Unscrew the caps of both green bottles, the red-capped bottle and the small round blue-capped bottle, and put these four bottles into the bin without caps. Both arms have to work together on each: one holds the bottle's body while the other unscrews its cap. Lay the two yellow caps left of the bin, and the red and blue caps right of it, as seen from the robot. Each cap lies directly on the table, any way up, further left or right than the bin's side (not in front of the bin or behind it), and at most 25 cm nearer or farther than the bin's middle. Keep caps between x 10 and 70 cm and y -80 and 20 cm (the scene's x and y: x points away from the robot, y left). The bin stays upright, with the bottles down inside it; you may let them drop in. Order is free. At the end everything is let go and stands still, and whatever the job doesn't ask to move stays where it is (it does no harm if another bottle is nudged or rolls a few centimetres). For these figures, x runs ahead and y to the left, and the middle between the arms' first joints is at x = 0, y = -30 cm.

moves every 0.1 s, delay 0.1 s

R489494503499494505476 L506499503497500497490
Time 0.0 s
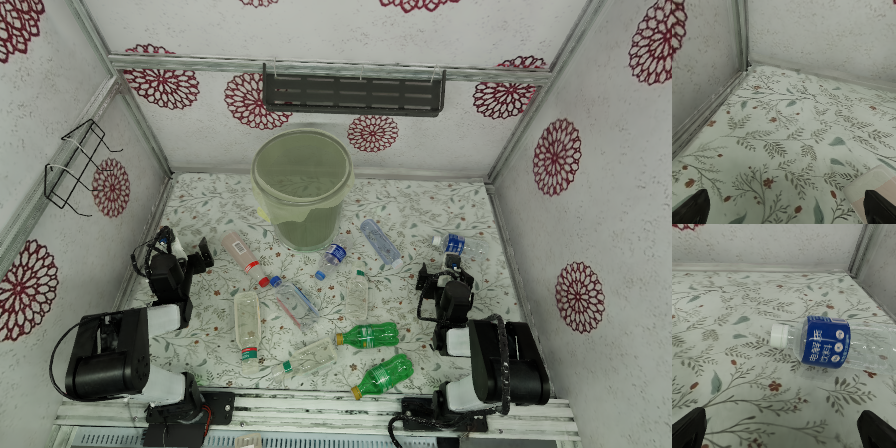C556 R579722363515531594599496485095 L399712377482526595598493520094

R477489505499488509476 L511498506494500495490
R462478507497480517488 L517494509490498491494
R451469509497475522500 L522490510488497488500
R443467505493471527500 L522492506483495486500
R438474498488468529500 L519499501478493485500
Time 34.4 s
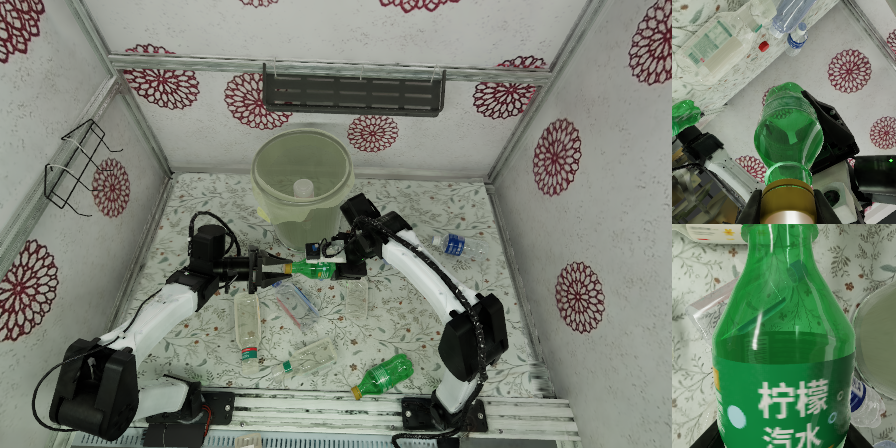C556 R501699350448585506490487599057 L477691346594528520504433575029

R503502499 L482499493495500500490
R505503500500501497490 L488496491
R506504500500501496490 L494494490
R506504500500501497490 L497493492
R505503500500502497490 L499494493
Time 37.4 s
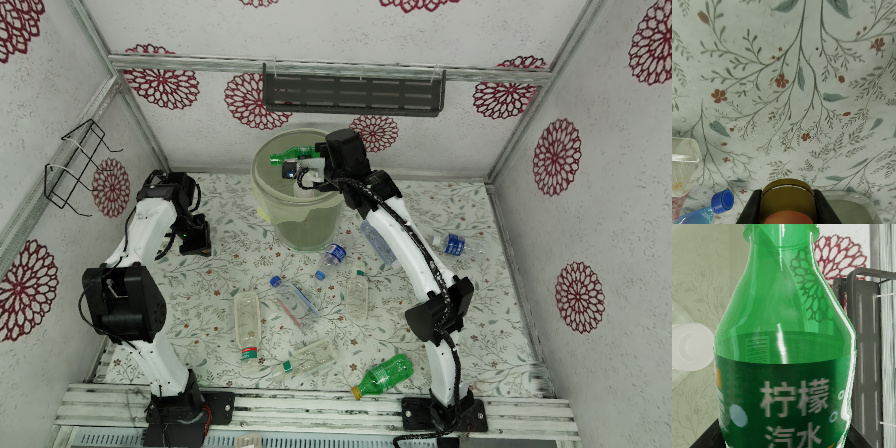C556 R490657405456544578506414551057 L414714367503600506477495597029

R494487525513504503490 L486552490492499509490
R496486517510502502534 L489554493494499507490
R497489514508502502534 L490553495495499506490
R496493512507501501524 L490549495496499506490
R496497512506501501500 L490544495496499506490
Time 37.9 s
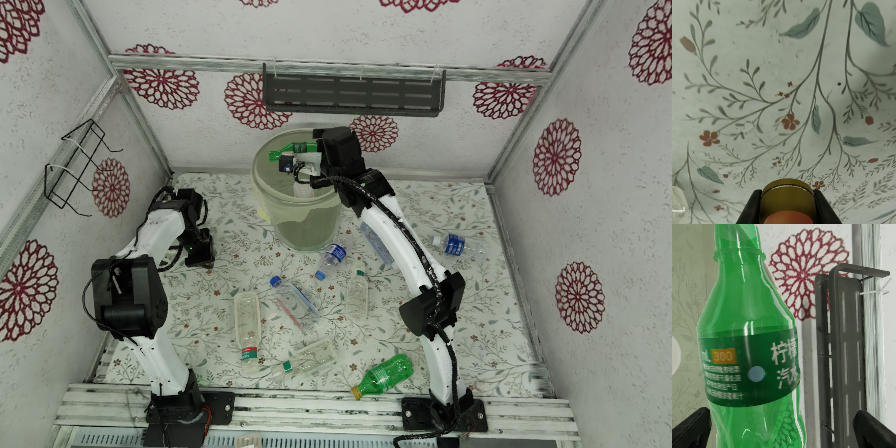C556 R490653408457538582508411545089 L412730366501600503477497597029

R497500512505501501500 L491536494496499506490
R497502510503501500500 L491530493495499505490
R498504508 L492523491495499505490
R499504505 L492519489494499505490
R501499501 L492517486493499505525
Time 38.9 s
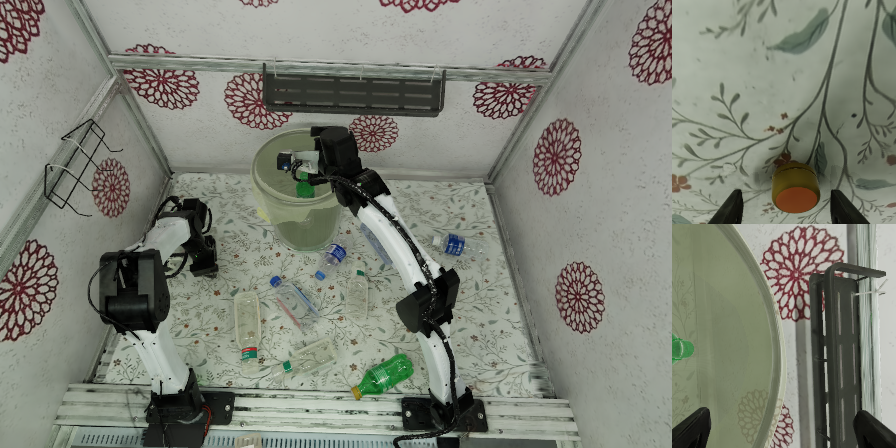C556 R488654411458535584508409541089 L411739365497600502477498597053

R501496498 L497502495497500502500
R501499499 L499500496
R501499499 L500499497
R500499498
hold
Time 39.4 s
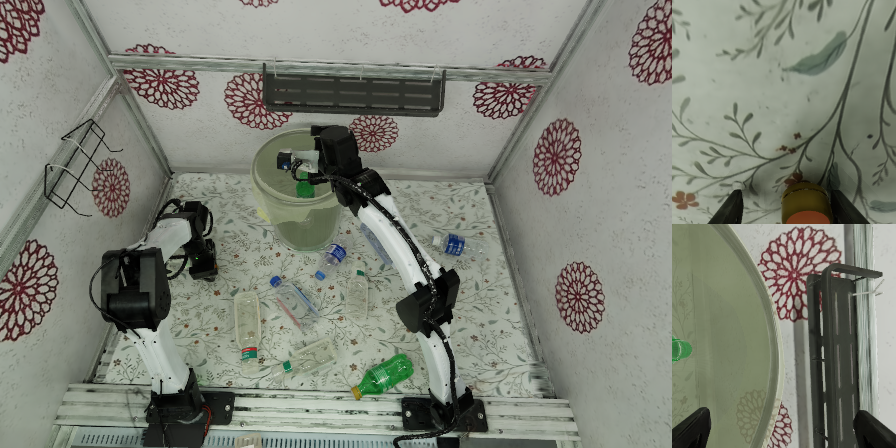C556 R488654411458534584508409541089 L410739364495600499477500597053

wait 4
L501499502
hold
R501498499
R501498499
R501498499
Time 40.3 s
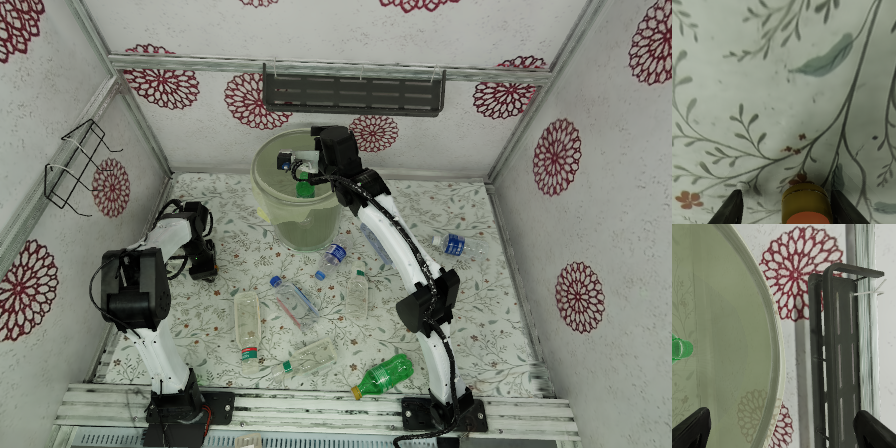C556 R489654411458535584508409542089 L410739364495600499477500597053

R500498499
R507494487494502507495 L501488502
R513490474487504514495 L501476502
R522490456477508523500 L501459501
R527490443469512530500 L501447499
R530506435461516534500 L502437495502502499500
R530523433455520535500 L504432492503505498500
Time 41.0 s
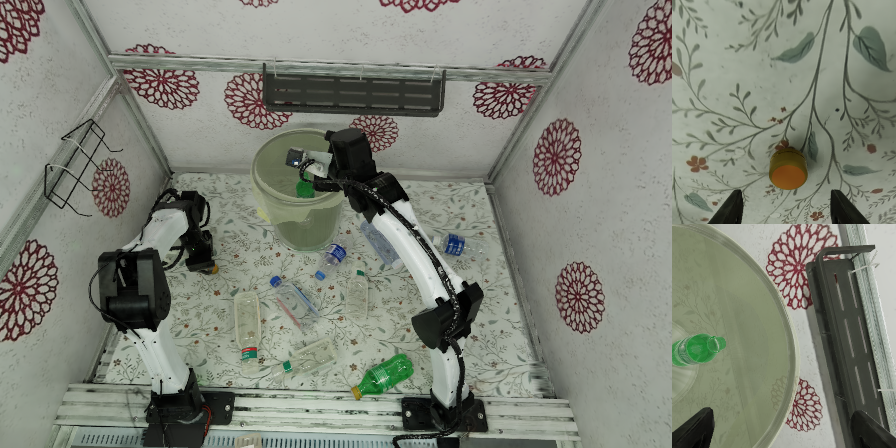C556 R497647394457542580535426558085 L409727367495600500476499597053

R529545435451524532500 L509436488508516495517
R528556438449527529500 L514443486511526492517
R528564440449530525500 L520454483519540489509
R528564439450532523500 L523461485526551487500
R530563439452535520500 L527467485533559486500
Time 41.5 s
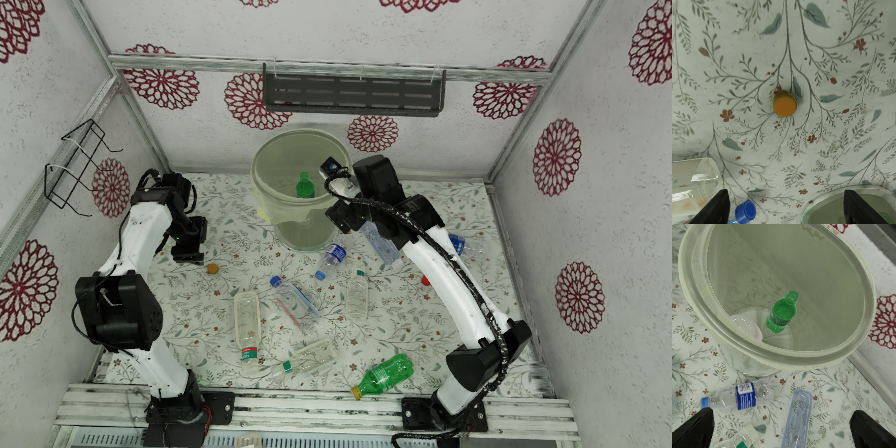C556 R509662369462567563574482565085 L413707363507599514505485599069

R530560439454537517500 L531469492540563486500
R531558439456539514500 L537468495546565487500
R531558439457541512500 L540465496552565488500
R533557438459543509500 L544461495557563489500
R534555438460544507500 L546457493561561490500
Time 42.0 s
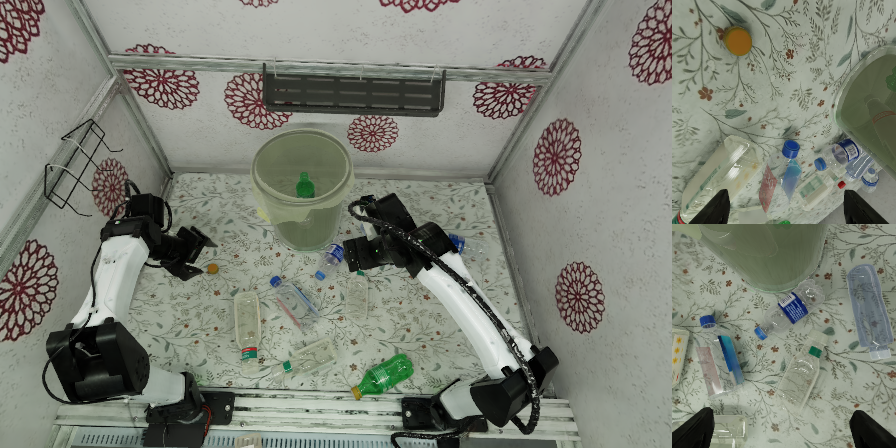C556 R522684342473589537596523516085 L427697356548579537560439552069

R535552437462546504500 L550454489565559490500
R535550436463548503500 L552451485568557490500
R535548434465550500500 L552450479569553489500
R536547434466551499500 L552449475569549488500
R534544435468552497500 L546453474564542488500
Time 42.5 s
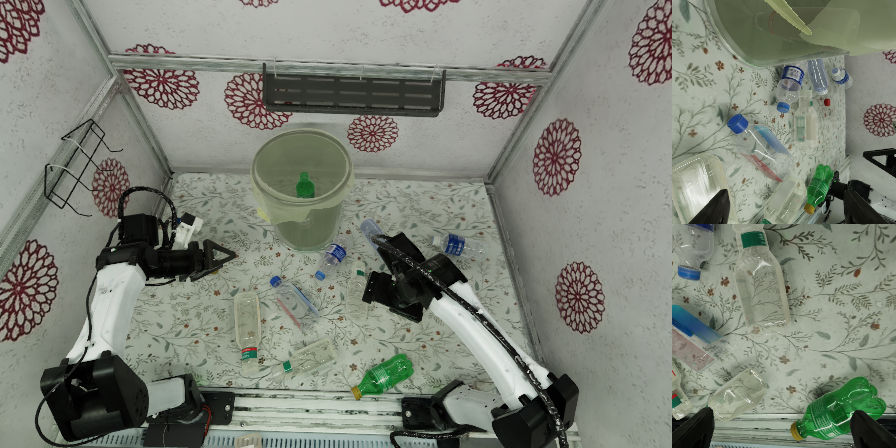C556 R535701318482598512585521452085 L445684348583542537555424466069

R533543435469552496500 L542456473558537488500
R528537443473547496500 L527466482543525491500
R525532449476542495500 L516475489530516493500
R516520466482529496500 L508482494520509495500
R509512478487518497500 L506486495515506496500
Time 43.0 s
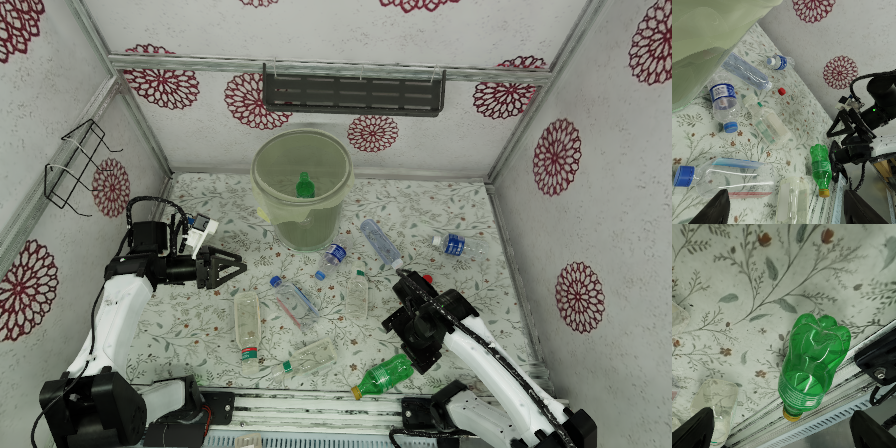C556 R543712302485599498553506416085 L453677343593525528537437432069

R505507487490509497500 L505488495513505496500
R505507489491505497500 L505489495511504497500
R506507489492503497500 L504490496509504497500
R506507489492502496500 L503493498506502498500
R505506490493501496500 L501497499503501499500
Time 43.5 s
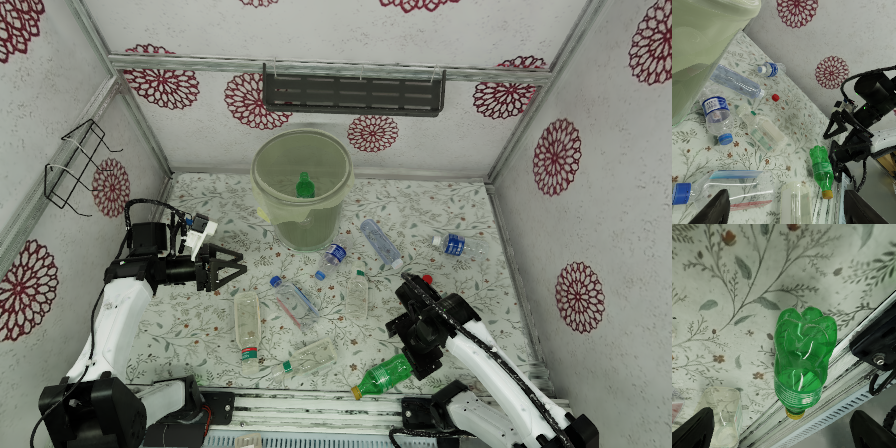C556 R543713300485599495546503411085 L454673342595519526533443425069

R504504493495500497500
R503502495497500499500
R502501497
hold
hold
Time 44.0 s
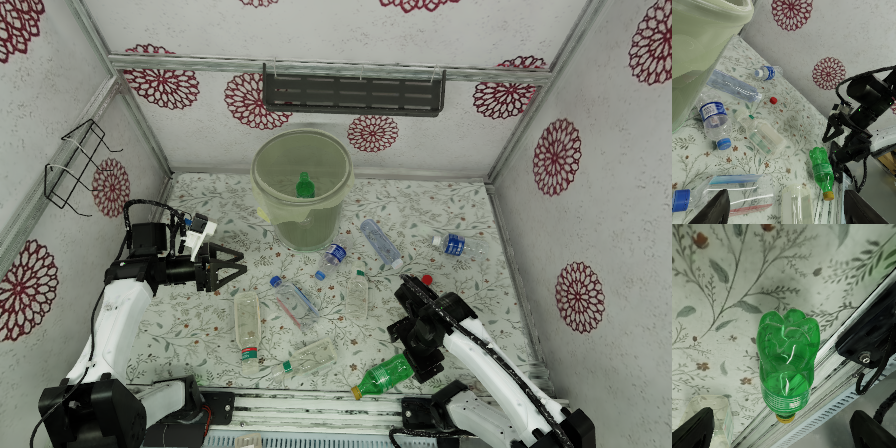C556 R544714298487599490545497411085 L454673342595518526532444423069

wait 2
R499508500
R498516499500500499500
R497524498
R494527501
R492529503503501501500
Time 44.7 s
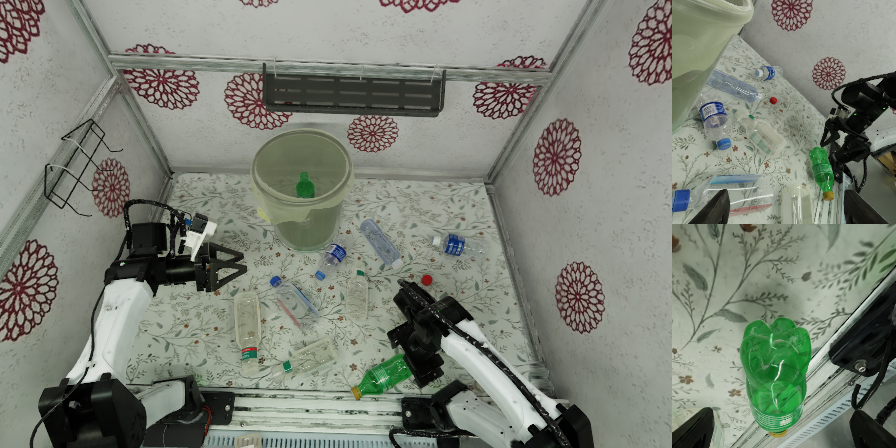C556 R545721296489598486545493411085 L454673342595518526532444424069

R490528505504501502500
R489526506504501502500
R489525507504501502500
R489521507504501502500
R490518507504501503500
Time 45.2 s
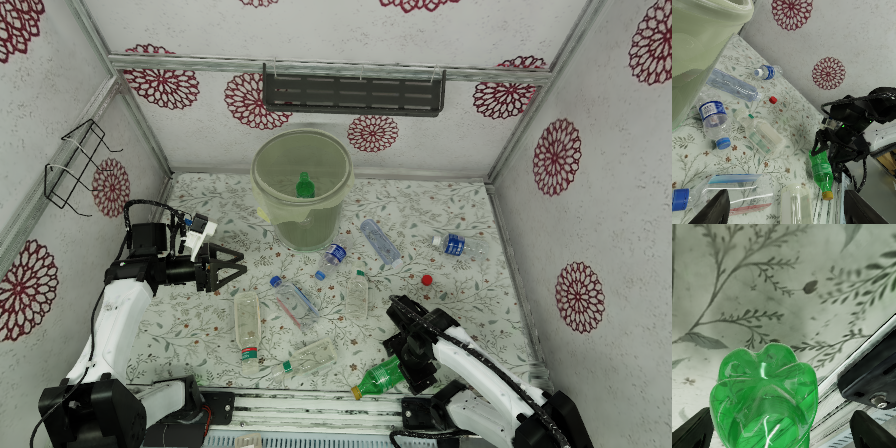C556 R544733294489599486545493411085 L454673342595518526532444424069

R491510507504501503500
R492505507504501502500
R493501506503501502500
R495501504
R496501503
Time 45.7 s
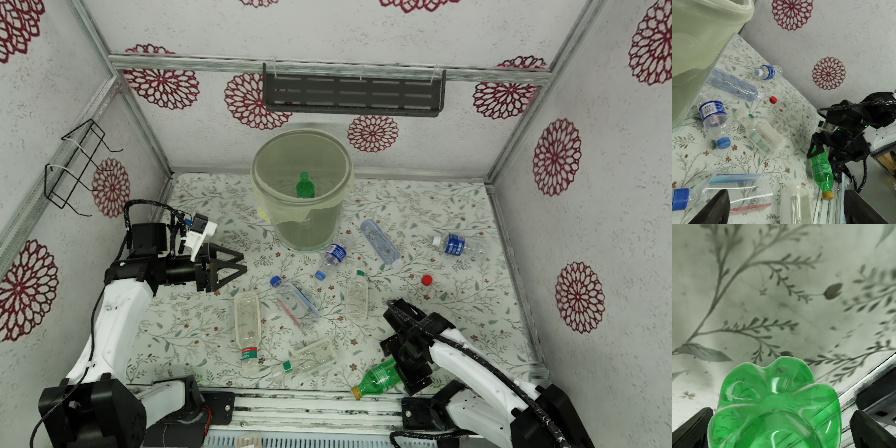C556 R542734295488599489545496411085 L454673342595519526532444424069

R497500503
R497500502
R498500501
hold
hold
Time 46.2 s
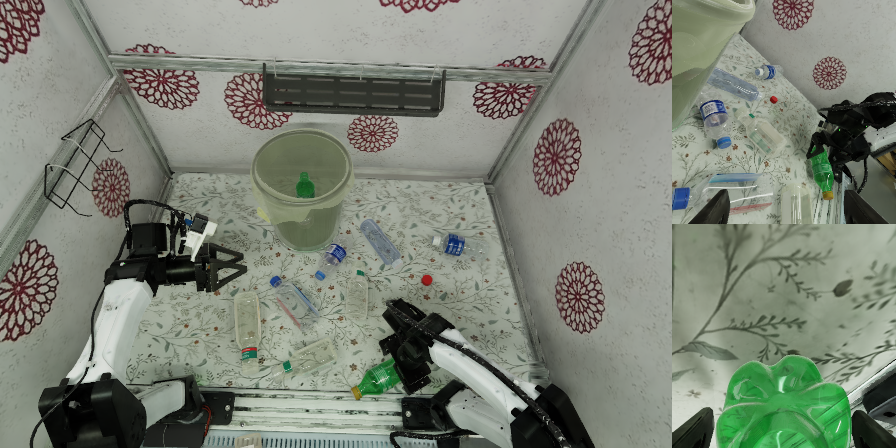C556 R542734296487599490544497410085 L454673342595519526532443424069

hold
hold
R500500500500500500460
R500500500500500500460
R500500500500500500471
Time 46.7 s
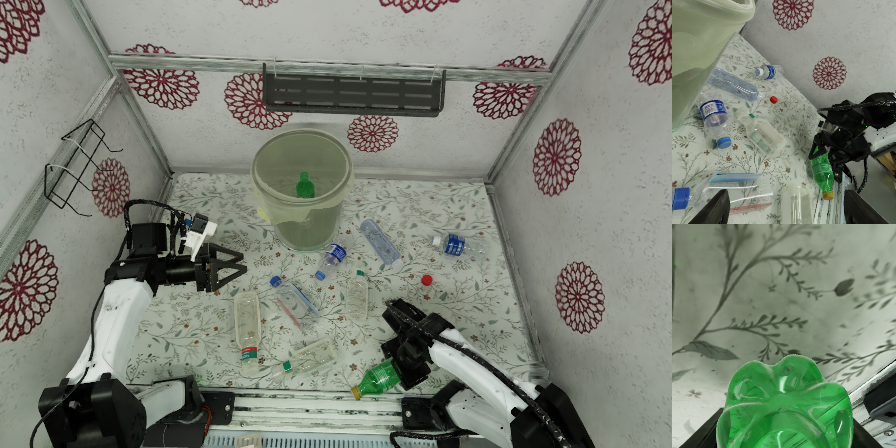C556 R542735296487599490544497410057 L454673342595519526532443424069

R500500500500499500480
R500500500500500500480
R500500500500500500480
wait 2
R500495501
R501490501
R501476502
R501463504
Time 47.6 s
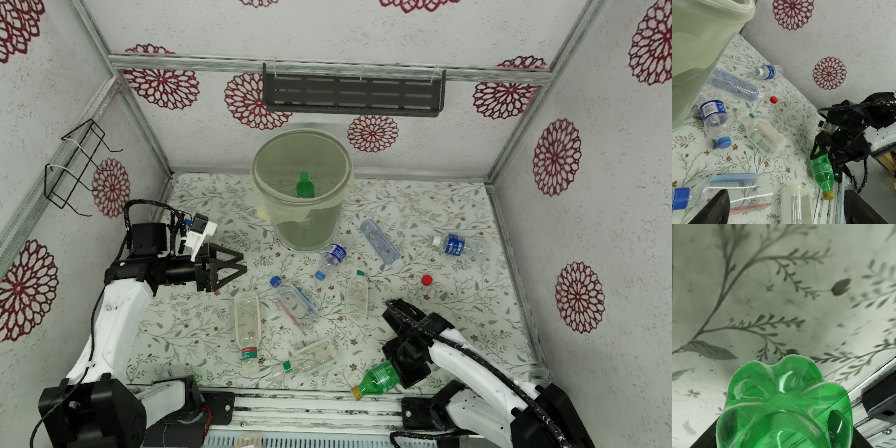C556 R542733296488599489544496410057 L454673342595519526532443424069

R499450507
R500444507501500501490
R494447514501502501490
R488453521501504502490
R476462536502506504490
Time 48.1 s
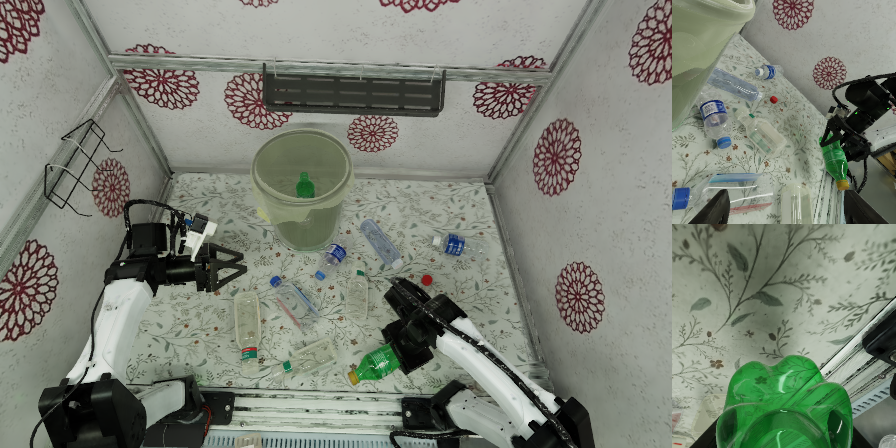C556 R537713303484599495543503410057 L454673342595519526532443424069

R466468548504508507490
R458470558506510510490 L505501502505501501500
R453470564508511513490 L509503503510503503500
R451468568510511514490 L518506506519505506500
R450467569511511515490 L523510509525506508500
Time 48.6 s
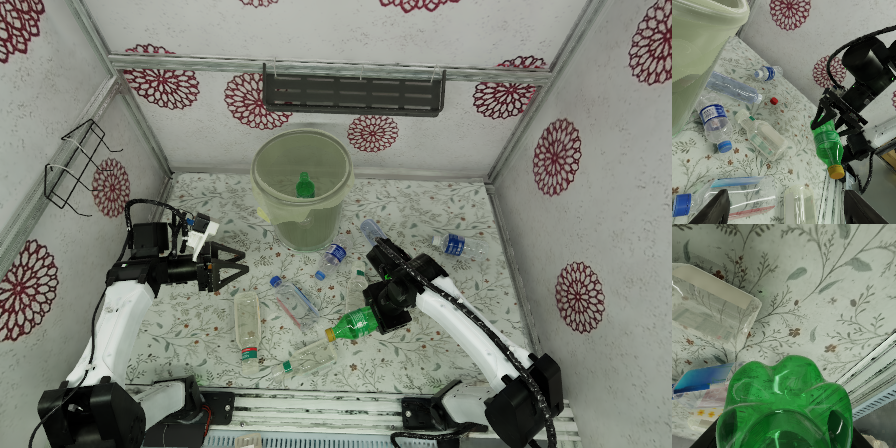C556 R522702325475597503534511407057 L457673342595519525531450419069

R450467568511511516490 L527511513532506510500
R451467566511511516490 L529509516537506510500
R457470558509509515490 L526506517537504510500
R463473551508508513490 L524504517536504509500
R477480533506505510490 L513501515527501506500
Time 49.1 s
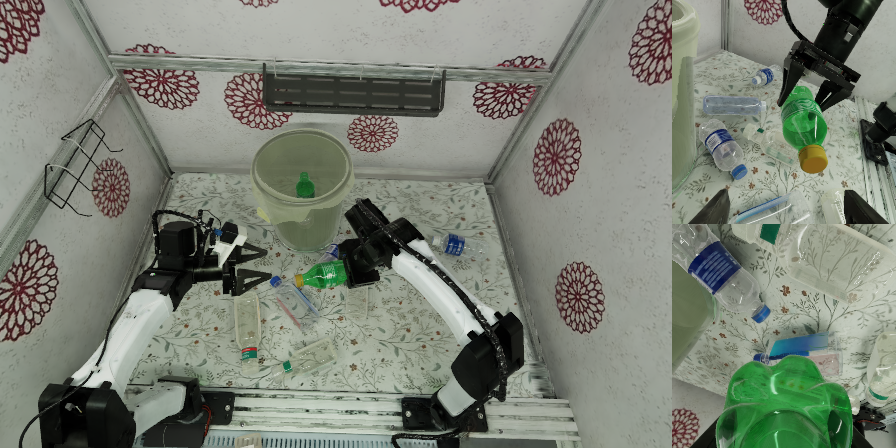C556 R505693348462591516521525406057 L469676343596520521524486404069

R488486520504504507490 L506502512517500504500
R495490510503502505490 L500505509509498502500
R497491509503502504490 L500507506505499501500
R497491509503501504490 L500508505503499501500
R497491509503501503490 L500508504
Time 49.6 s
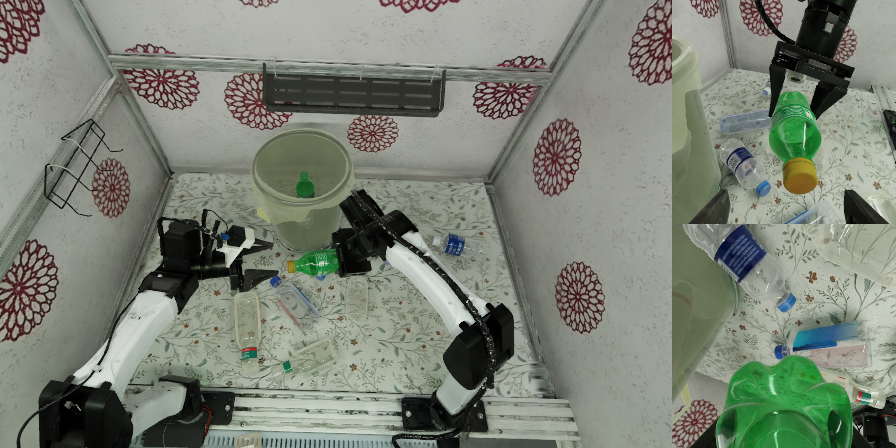C556 R503692351460590518518527405057 L471675344595519523524500403069

R498492508503501503490 L500507504
R498494506503501502490 L500505502
R499498503 L500503501
hold
hold
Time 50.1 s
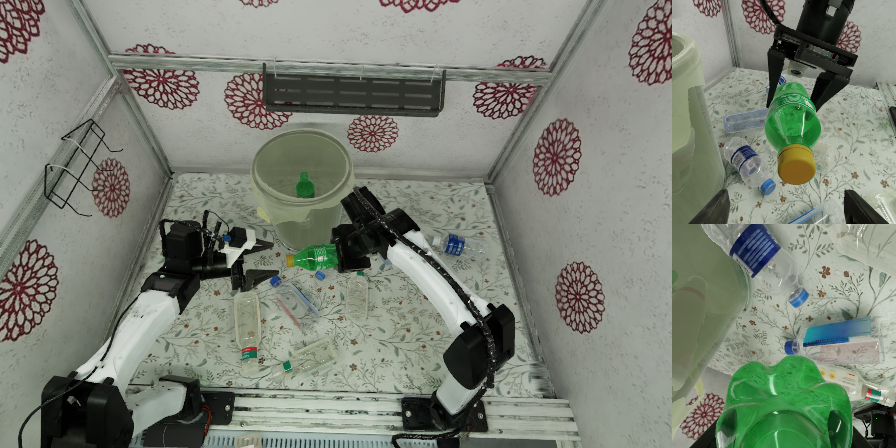C556 R502690353458588521516531406057 L471677345595519524524502403069

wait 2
L504503499501501501500
L507505498503501501500
L512507498505501502500
L515508499507501502500
L517504503508501502500
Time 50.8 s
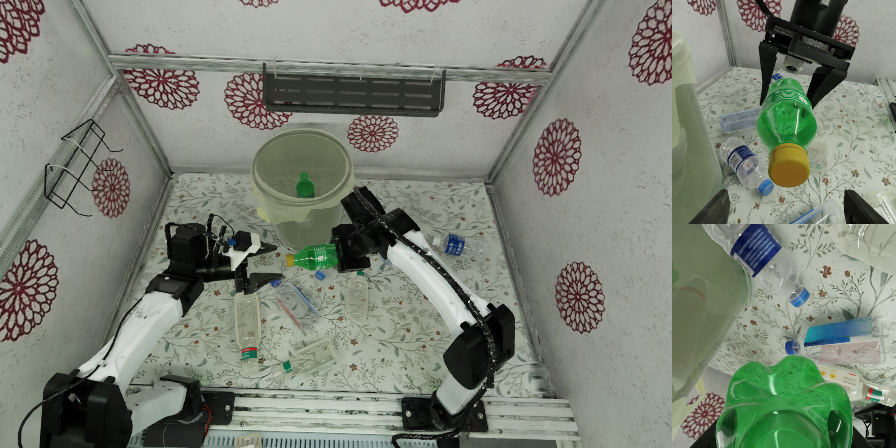C556 R502690354458588521516531406057 L474680344595520523522505403069

L517502506508501502500
L514500508508500501500
L512499507507500501500
L507498506506499500500
L504498504504499500500
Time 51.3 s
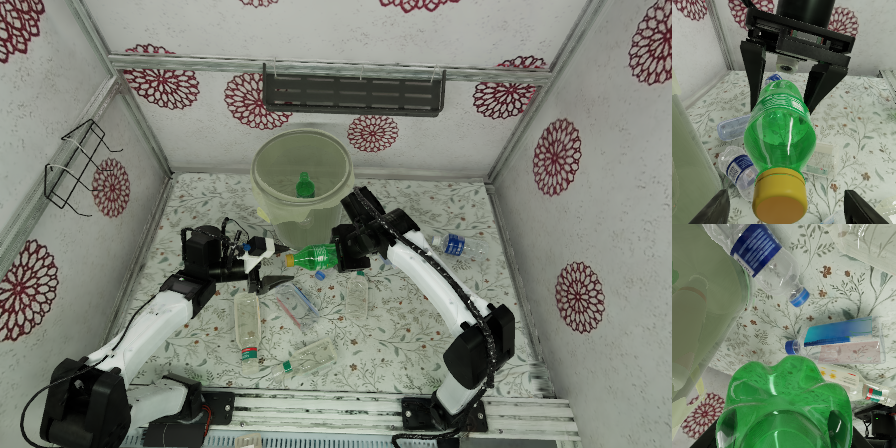C556 R502690354458588521516531406057 L480682345595520522520512403069

L501497503
L501497501
L501498500
L501498500
hold
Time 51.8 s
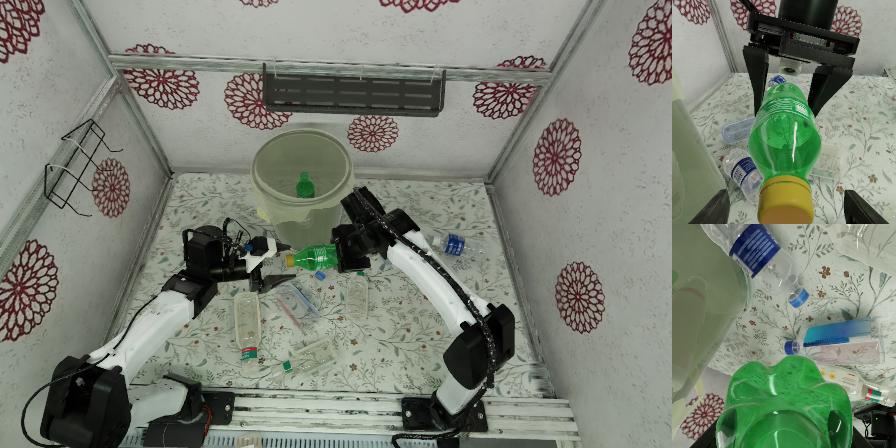C556 R502690353458588521516530406057 L480681346595520523521514403069

hold
hold
L500499500500500500460
L500499500500500500460
L500499500500500500463
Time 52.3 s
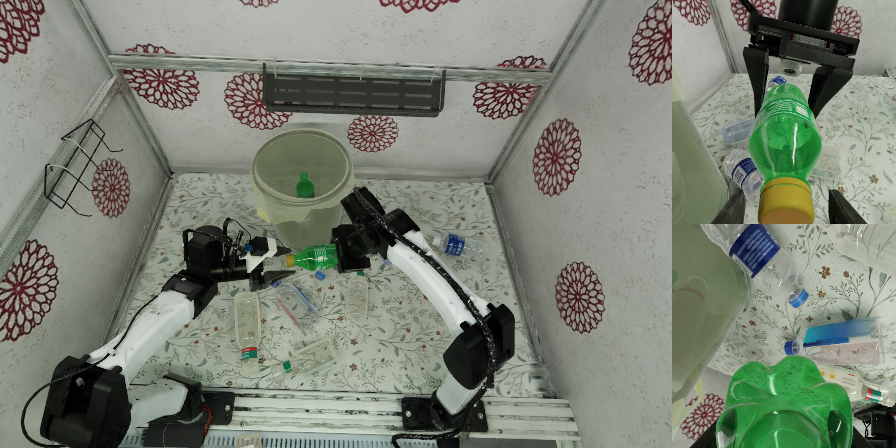C556 R502690353458588521516530406057 L480681346595520524521515403031

L500499499500500500483
L500499499500500500485
L500499499500500500485
L500499499500500500485
L500499499487497496490
L500499499474494492490
L500499499455489486490
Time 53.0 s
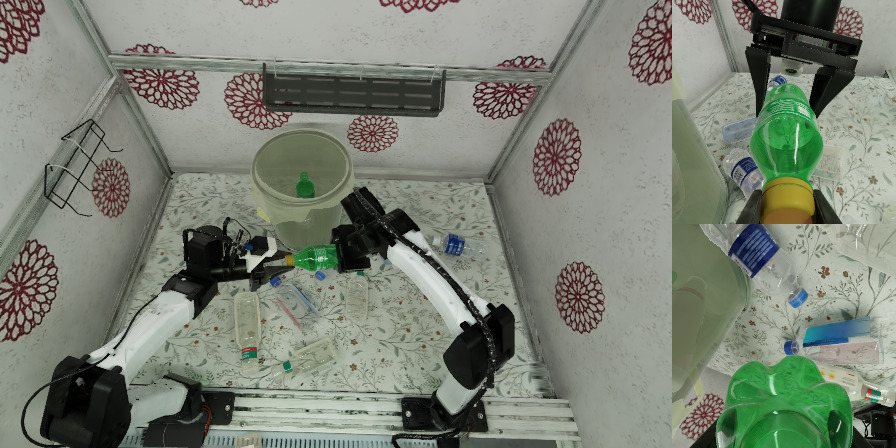C556 R502690353458588521516530406057 L480681346595520524523507403029

L500499499440486482490
L500499499430484479490
L499499499425482478490
L499499499423482477490
L498498499422481477490
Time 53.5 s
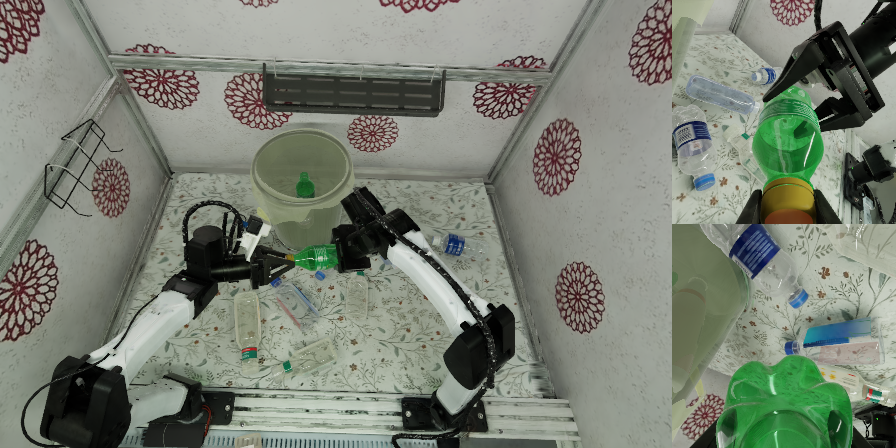C556 R503690353458588521515530406057 L480682347594520528533426441029

L498498498422481477490
L497498498422481477490
L497498499421481477490
L496499499421481477490
R498499501 L497499499431484480490
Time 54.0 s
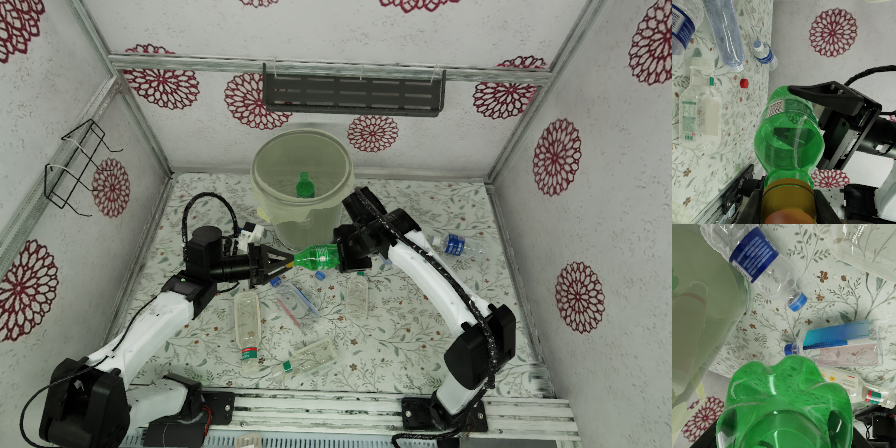C556 R504690353459589521515530406057 L479683347593523530517404523029

R497499501 L497499498442487483490
R497499502 L496499497461492488490
R497498502 L493498497476495493490
R498499502 L489498495486498496490
R498499501 L485497493491499498490
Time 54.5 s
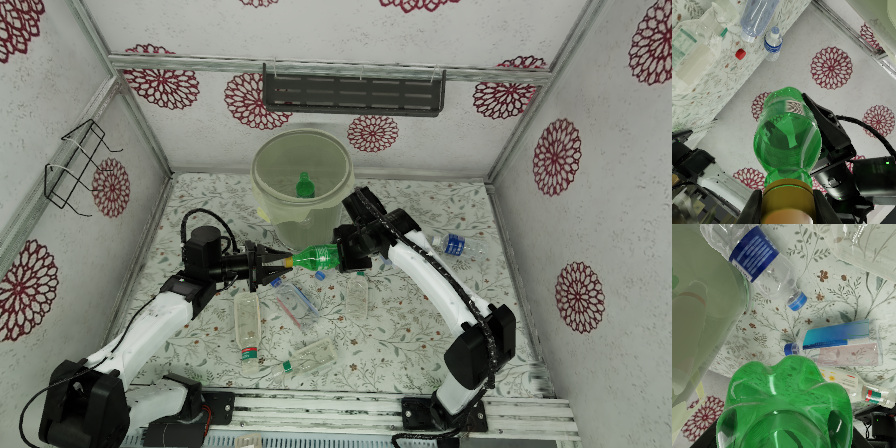C556 R503690354459588522515530406057 L478683347592525530500423563029

R499500501 L482497492494500499490
L481497491495501499490
R501502498 L484496492497502499490
R502502498 L488495492499503499490
R502502498 L493495493500503499490
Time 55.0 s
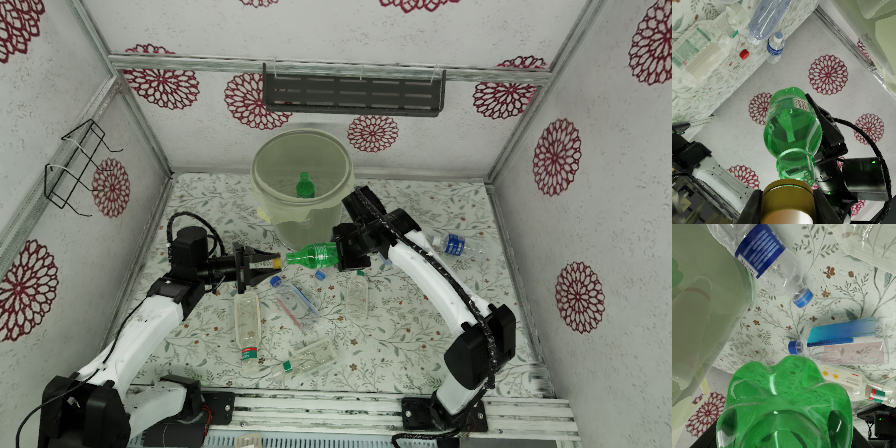C556 R502690354457587523515532406057 L471683345592526530498427568029

R502502498 L496493495501503499490
R502502498 L498492497502503499490
R502501499 L498492498
L498492499
L498492499
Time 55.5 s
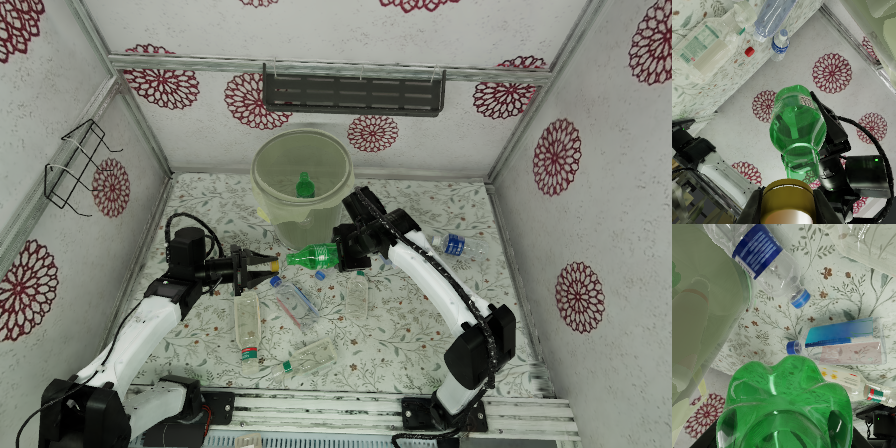C556 R503690354458588522515530406057 L470683344592526529499427568029

L499493500
L500496499
L500498499
hold
hold
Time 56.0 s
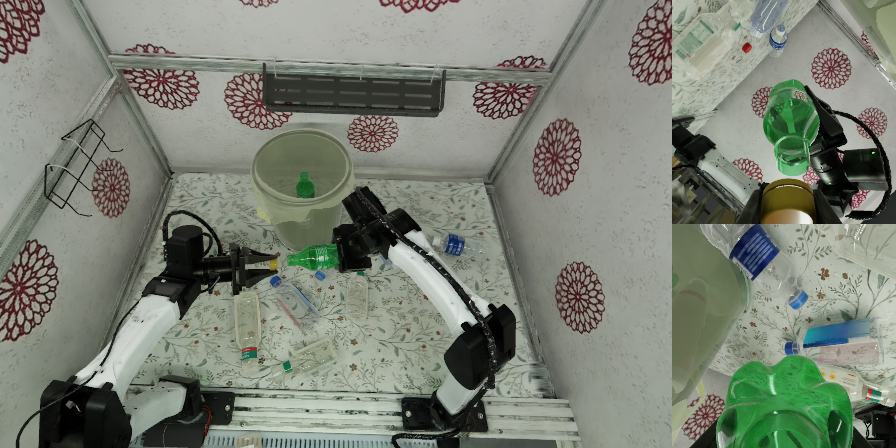C556 R503690353458588521515530406057 L470682344593525528500426568029

hold
hold
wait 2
R499486506503500503490 L496508508492494504490
R499471512508500505490 L492517516484490508490
R498451520514501508490 L485528524475484516490
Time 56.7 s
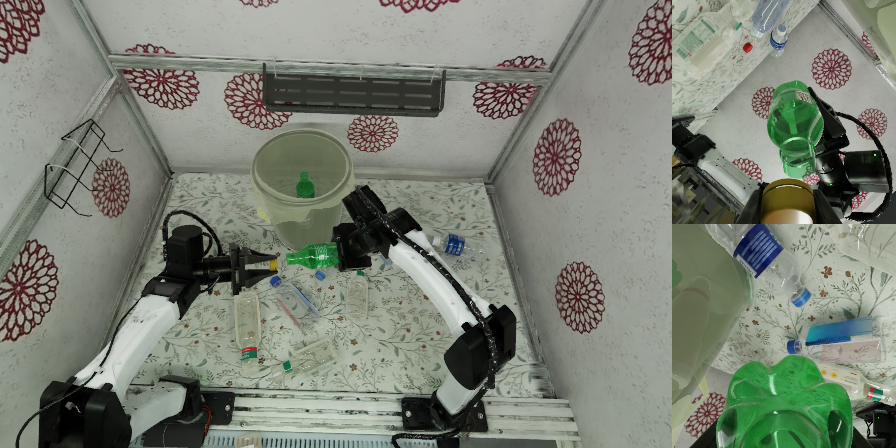C556 R502686355456587524515533407057 L470681345592527529500428570029

R500440525519502509490 L479540529467479521490
R500432534524503509490 L473547525463478527490
R498428540528504508490 L467550519461477531490
R493431551532507506490 L461548514463479535490
R488441562534509503490 L457546508464481537490
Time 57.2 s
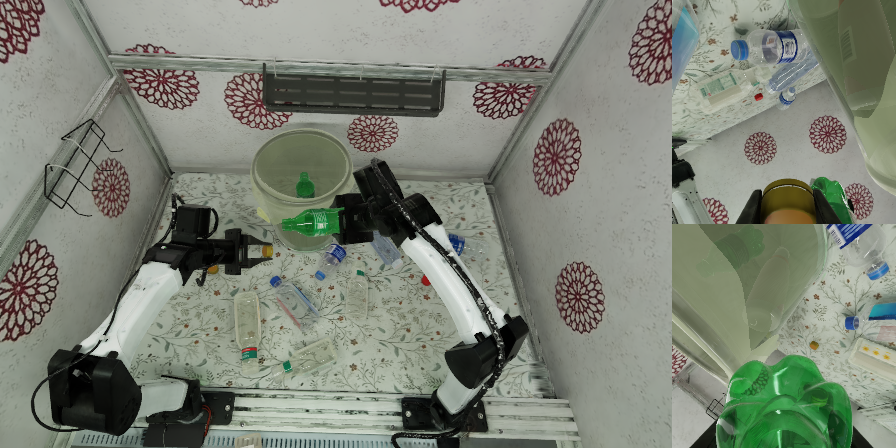C556 R501656368448567553505564424057 L460691358568565533497458591029

R481462575532512501490 L452546505466483539490
R477475583530514499490 L448546502467485540490
R476487583527515499490 L443547501469487541490
R475490579526514500490 L439546500471488542490
R482493564522512501490 L439546497474491540490
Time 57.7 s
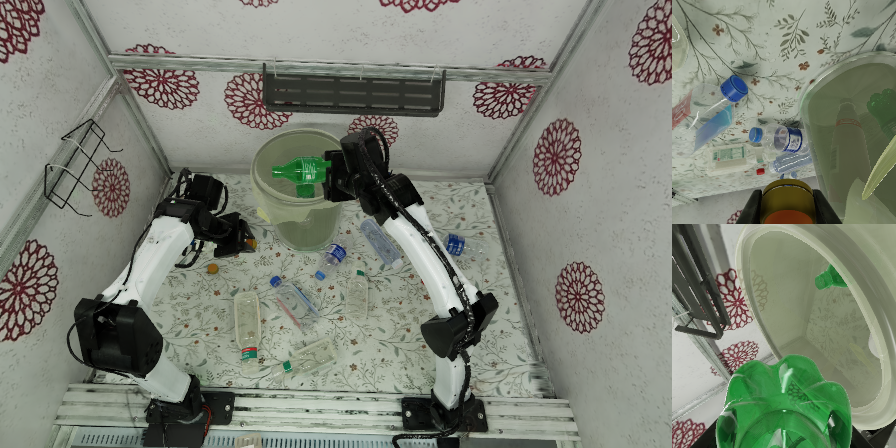C556 R494651395458550576497583444057 L446700366532592520494481598029

R487493552519510502490 L442545495476493537490
R493491533514507502490 L452545491480495530490
R496487521511504502490 L462545491484496524490
R498487512509503501534 L473545489488498517490
R498489509507502501534 L481548488491498512490
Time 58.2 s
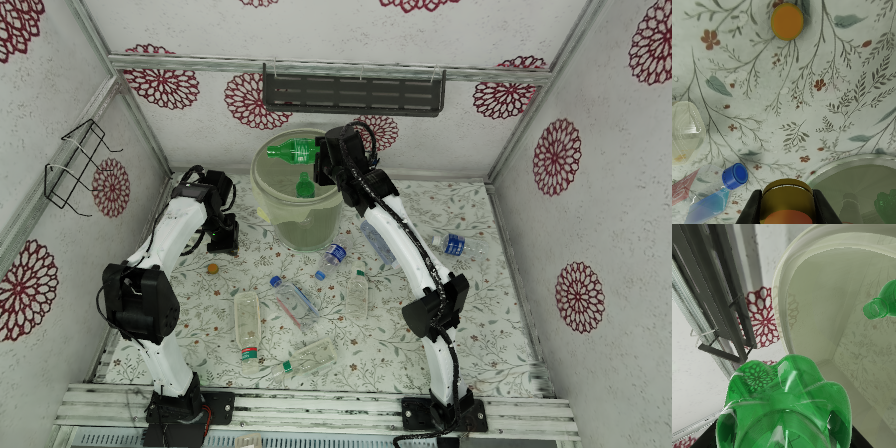C556 R491651407463540584493589455066 L432713368503600507491494599029

R498495508505502500524 L487552489492499508490
R497496507504501500500 L489552493494499507490
R497499507504501500500 L491551496495499506490
R497502506 L491551496496499506490
R498504504 L492546495496499505490
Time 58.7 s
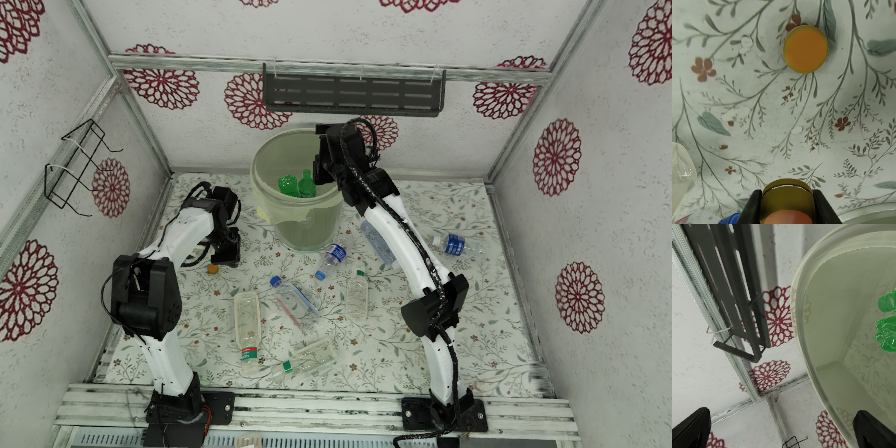C556 R491648408464535586492591459089 L430728367500600504491497600029

R498506502 L492541494496499505490
R498508501 L491532494496499505490
R498508500 L491526492495499505490
R499505499 L491521490494499506490
L492519488494499506490
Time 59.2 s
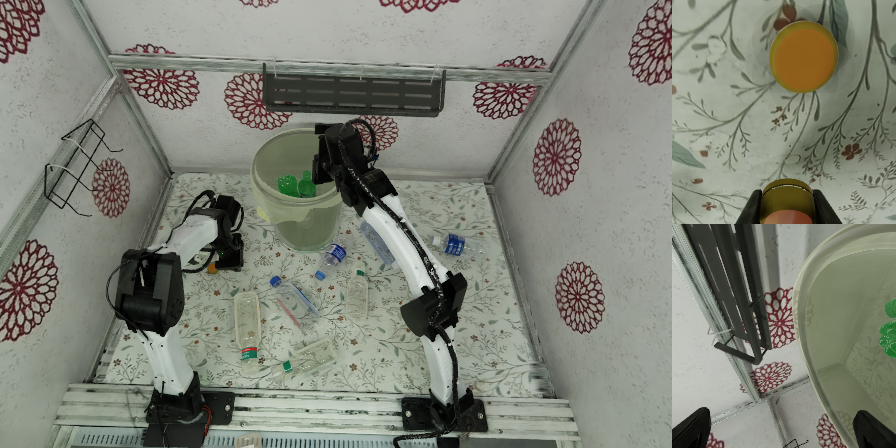C556 R491650409464536586493591459089 L430735368501600506491494599029

L492518486493499506525
R500497499 L492517485492499506525
R500497499 L492516485492499506518
R500497499 L492516485492499506500
R500497499 L493514485493500505500
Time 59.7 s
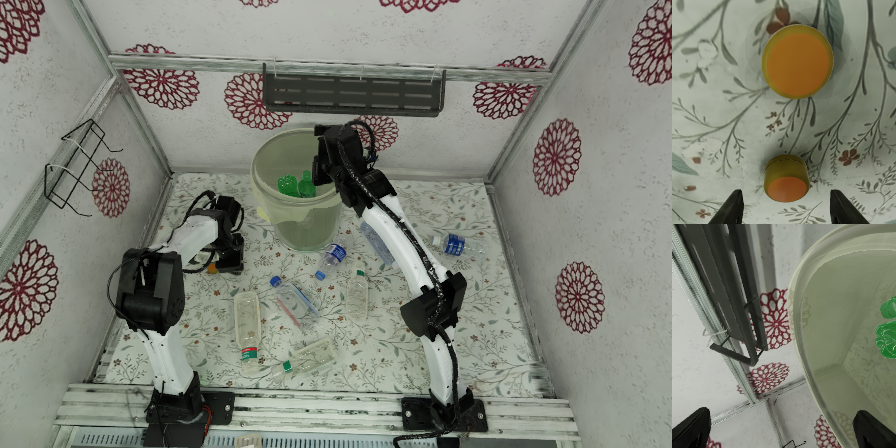C556 R491651409464536586493591459089 L429737368498600505491495599053

R501497499 L495509488494500503500
R500497499 L497503493497499502500
R500497499 L499501497
R500497499 L501500498
R500497499
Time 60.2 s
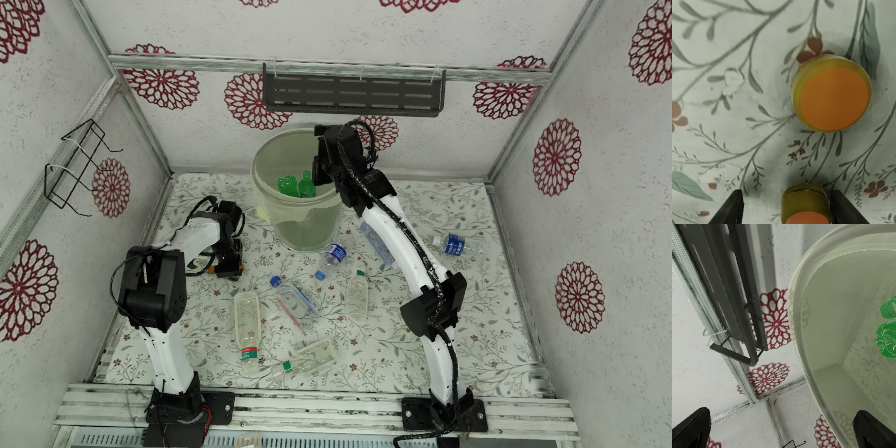C556 R491651409464536586493591459089 L428739365495600501490499600053

R500497499
R500497499
R500497499
R500497499
R501497499
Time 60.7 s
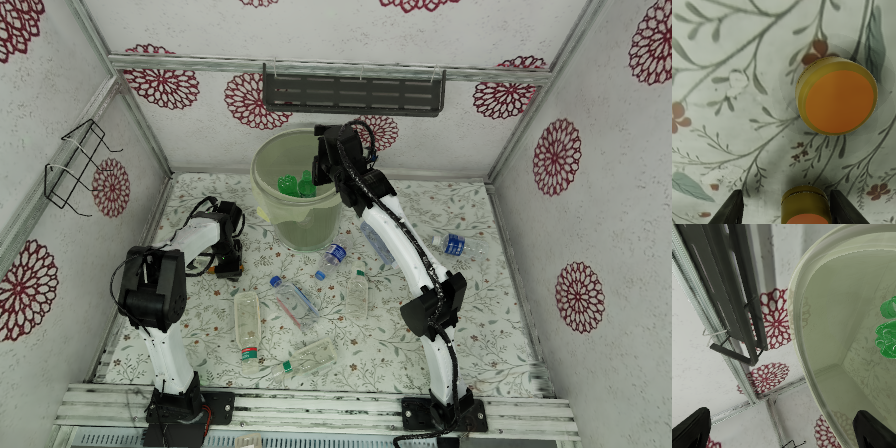C556 R491651409464536586493591459089 L428740365495600500490499599053

R501497499
R501497499
R501497499
R500497499
R500498499
R500499499
R500500500
hold
